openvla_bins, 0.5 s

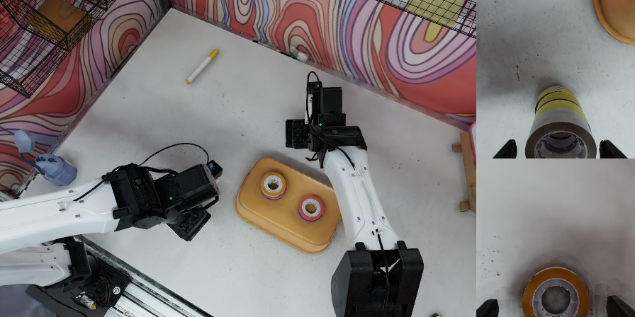R 175 -70 793, 0 -17 99, 100 -4 0, 81. L -105 114 676, 14 22 96, 73 63 -26, 60. Camera 742, -1 -37 -93

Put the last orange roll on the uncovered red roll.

129 132 135 128 128 128 228 136 91 107 135 140 133 117
